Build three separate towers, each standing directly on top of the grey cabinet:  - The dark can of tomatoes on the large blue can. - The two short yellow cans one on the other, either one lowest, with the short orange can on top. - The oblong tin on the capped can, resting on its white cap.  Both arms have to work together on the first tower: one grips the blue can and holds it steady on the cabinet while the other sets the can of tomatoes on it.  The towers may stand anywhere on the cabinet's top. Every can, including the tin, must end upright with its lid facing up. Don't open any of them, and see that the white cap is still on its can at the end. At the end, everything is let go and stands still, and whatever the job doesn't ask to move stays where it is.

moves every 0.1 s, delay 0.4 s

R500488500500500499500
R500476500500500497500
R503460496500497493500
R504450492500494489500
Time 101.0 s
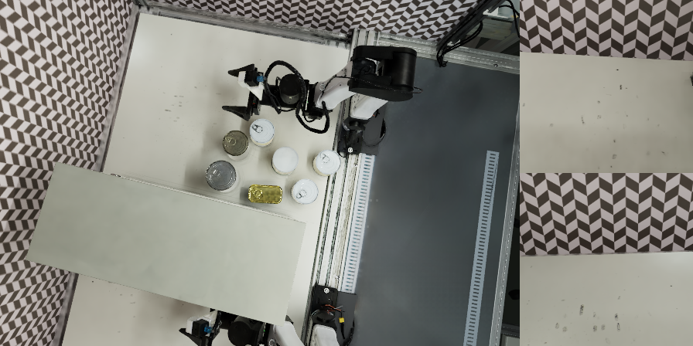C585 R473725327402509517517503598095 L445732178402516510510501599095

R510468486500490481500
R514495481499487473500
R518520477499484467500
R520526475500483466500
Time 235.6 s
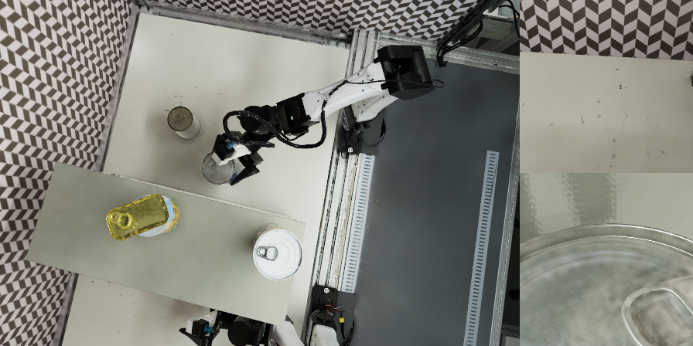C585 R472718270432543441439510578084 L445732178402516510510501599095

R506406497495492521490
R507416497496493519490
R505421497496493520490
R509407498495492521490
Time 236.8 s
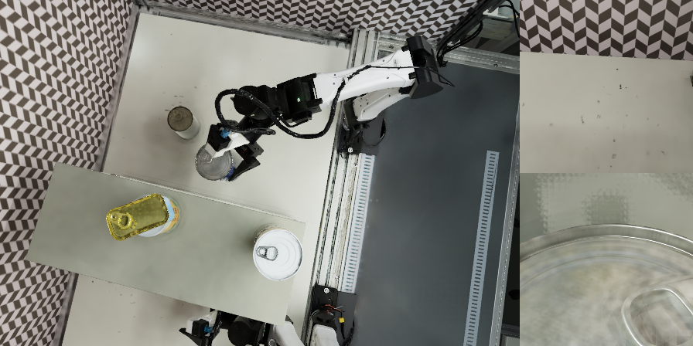C585 R472695270434541437434510575084 L445732178402516510510501599095

R512415494496492519490
R512430495497493516490
R513410492496491517490
R513422494496492518490
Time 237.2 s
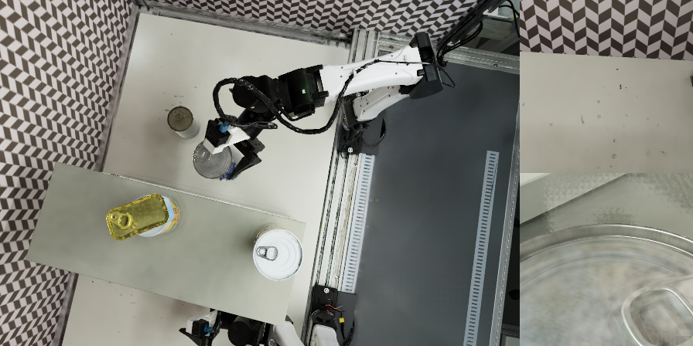C585 R473682270435537434432509573084 L445732178402516510510501599095

R513421490496491516490
R515422487496491515490
R514434488496492513490
R515445490496492514490
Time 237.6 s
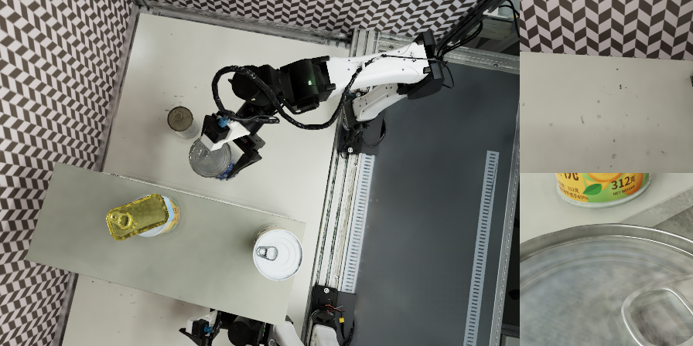C585 R473672269435537433431509572084 L445732178402516510510501599095

R517457494497493513490
R515462496497494513490
R513459496496495515490
R513455496496495517490
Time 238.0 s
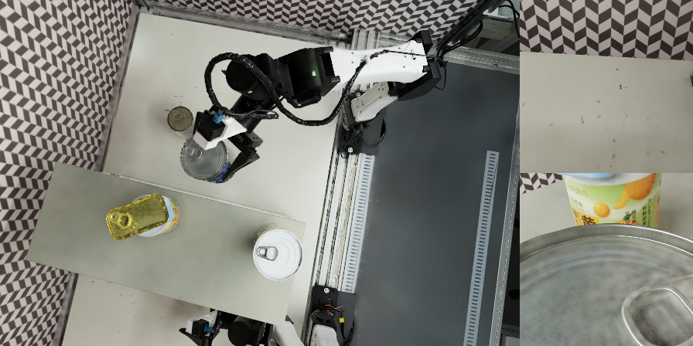C585 R473660267437534431428508569084 L445732178402516510510501599095

R512455496496495517490
R511458497496496516490
R509465499497497514490
R506477500498499510490
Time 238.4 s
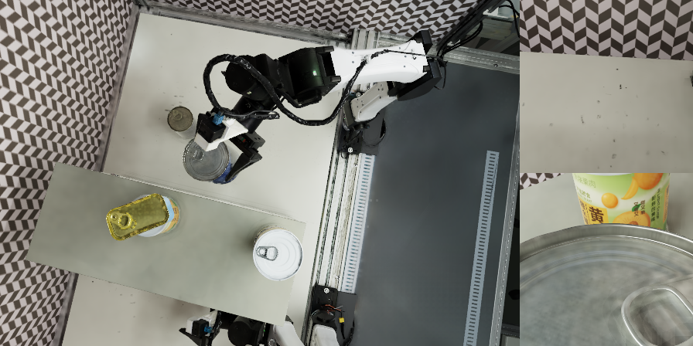C585 R474661266439537430428510568084 L445732178402516510510501599095

R501489500499500505490
R496500501
R493507501
R493509501501502497490
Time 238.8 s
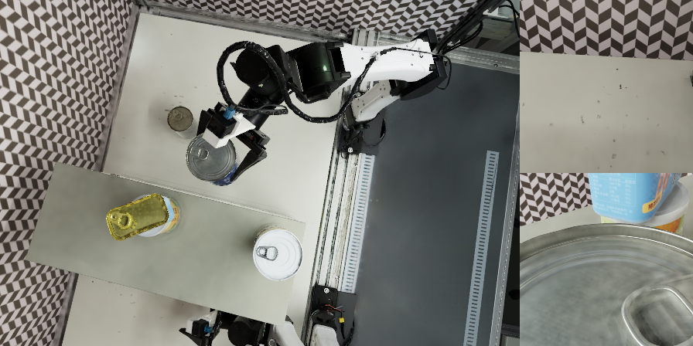C585 R477651265438526426424503565084 L445732178402516510510501599095

R493509501501502497490
R494509501501502497490
R494509501501502497490
R494508501501502497490
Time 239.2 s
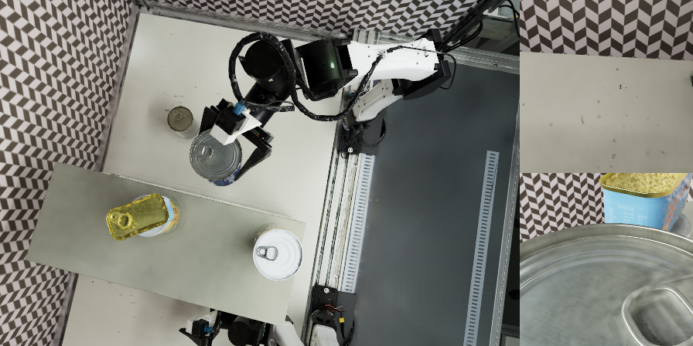C585 R478648265438523425423501564084 L445732178402516510510501599095

R495508501
R497506500
R500503500
R502501500
R502501500
R502501500
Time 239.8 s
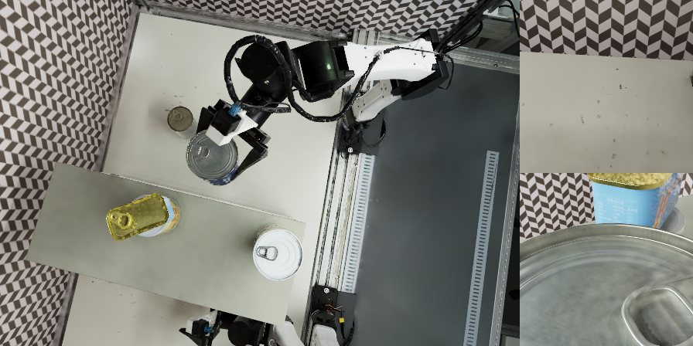C585 R476650266437525427425501566084 L445732178402516510510501599095

hold
hold
hold
hold
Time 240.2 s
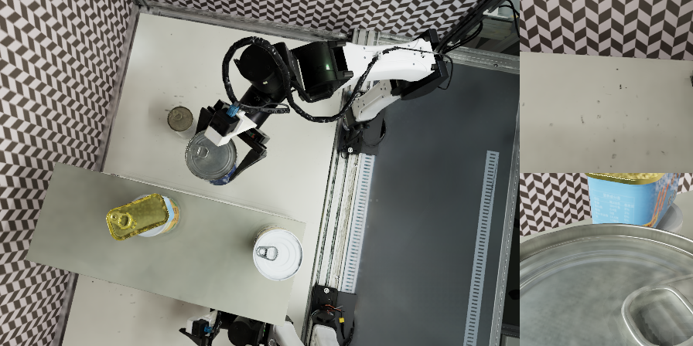C585 R476651266437525427425502566084 L445732178402516510510501599095

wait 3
R500500485500496501490
R500502470500493501490
R499503468500493501490
R494503465500493501490
R489500465499495503490
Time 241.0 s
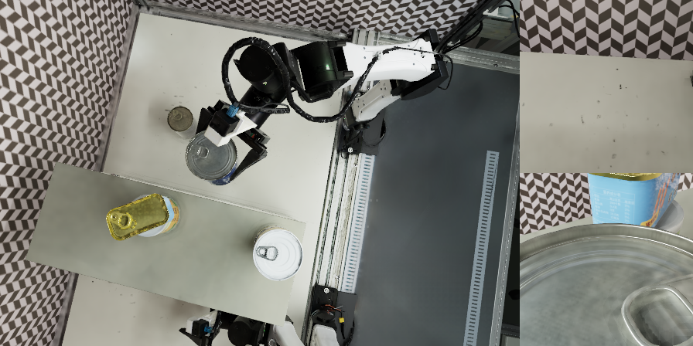C585 R476651266437526427425502566084 L445732178402516510510501599095

R488496461499494504490
R491492471498496505490
R491491473497496505490
R490490476497497505490
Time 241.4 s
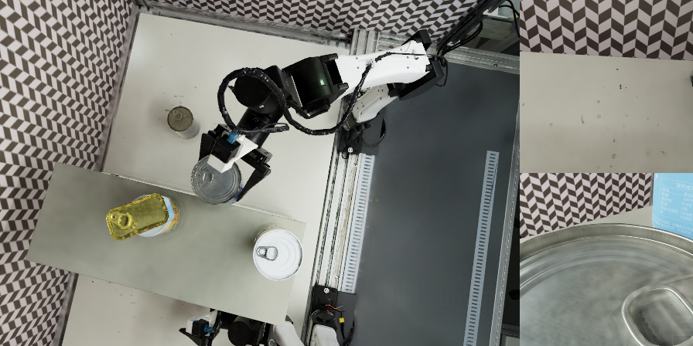C585 R478654255446529421418504558084 L445732178402516510510501599095

R490489473497497505490
R490491473497497505490
R491493479498498504490
R491493485498499504490
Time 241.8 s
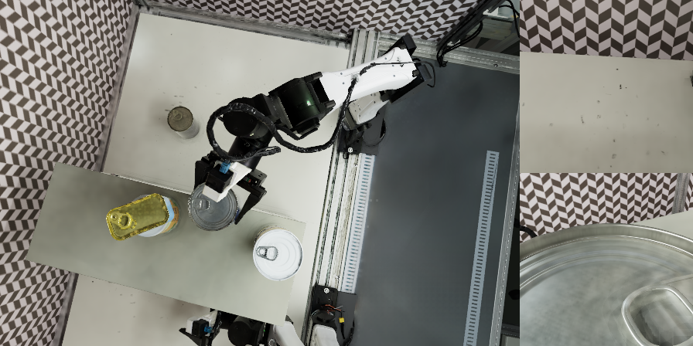C585 R476657243452529417414504551084 L445732178402516510510501599095

R492490490497500504490
R494492495497500504490
R495494497497501504490
R495496498497501504490
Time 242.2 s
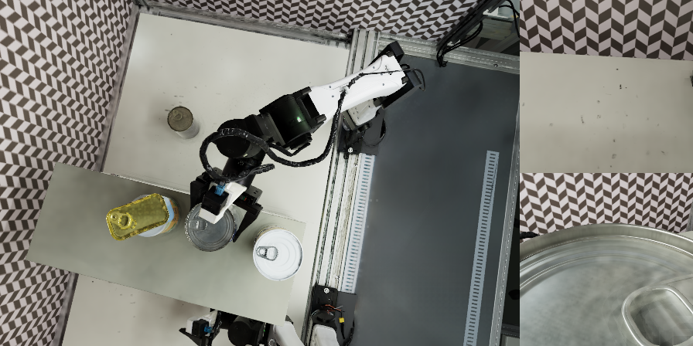C585 R475658236456529415412503547084 L445732178402516510510501599095

R495499498497501504490
R496504499498501503490
R497506499
R499502500
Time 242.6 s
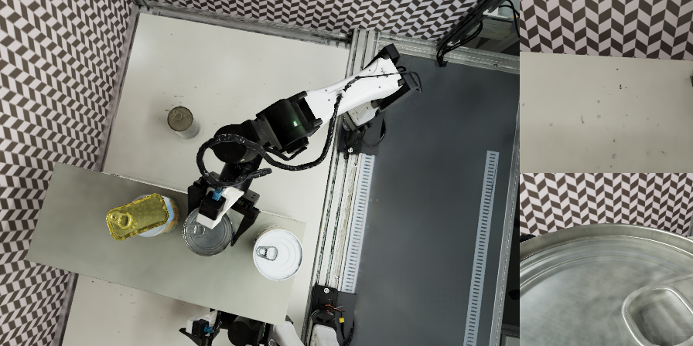C585 R474658234456528415411502546084 L445732178402516510510501599095

R500502501
R501502501
R502502502
R502502502
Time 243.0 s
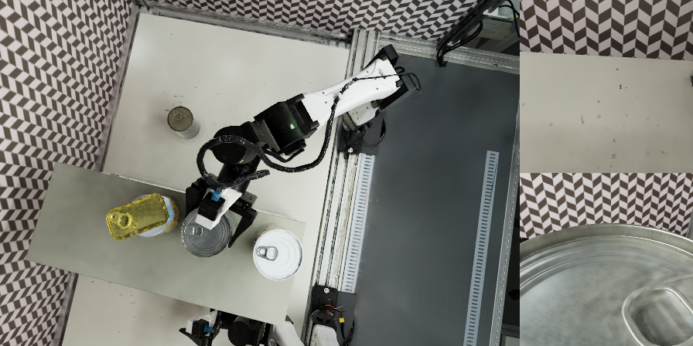C585 R473659233456526414411501546084 L445732178402516510510501599095

R502503502
R502503502
R501503502
R501503501
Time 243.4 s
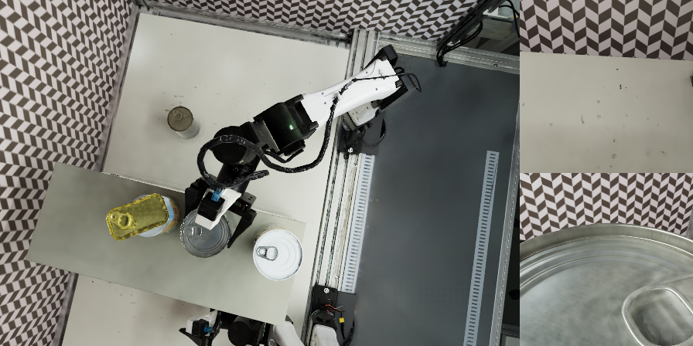C585 R473659233455525414411500546084 L445732178402516510510501599095

R501503501
R501503501
R501503501
R501503500
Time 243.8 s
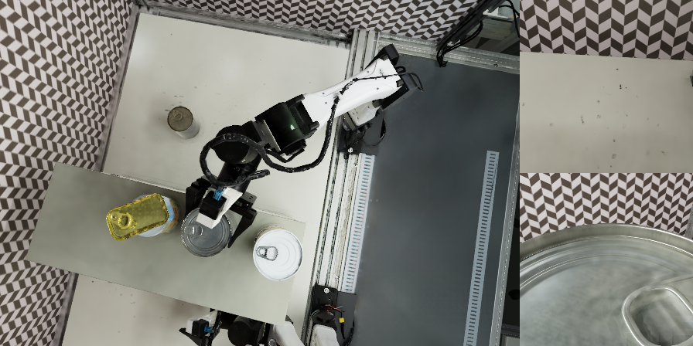C585 R473659233455524414412500547084 L445732178402516510510501599095

R501503500
R501503500501500498514
R501503500501500498512
R501503500501500498511
R499508499501500497500
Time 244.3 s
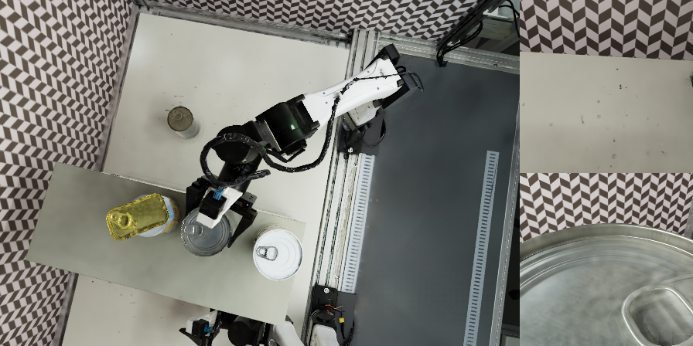C585 R473659234454524414412500547084 L445732178402516510510501599095

R495516498502500495500
R494517497503500495500
R497516504503500495500 L501494499500508500500
R501515511503500495500 L502488499500516500500
